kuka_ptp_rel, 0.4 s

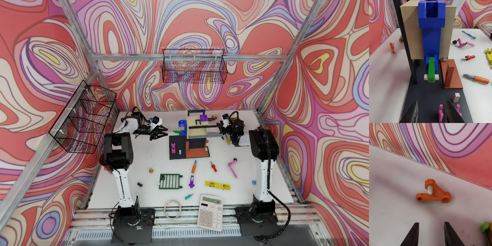R joints 3 133 69 45 -25 -13, 572 -211 47, 84 44 -31, 49 -87 7, 29. L joints 3 121 92 -59 74 88, 413 160 163, 6 -96 -28, -100 -6 -1, 31. Camera -123 65 890, 64 -2 -77, -2 -100 1

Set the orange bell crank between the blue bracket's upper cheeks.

R: PTP_REL {A1 -0.07, A2 -0.09, A3 0.12, A4 -0.18, A5 -0.15, A6 -0.02}
L: GRIP(32.1)
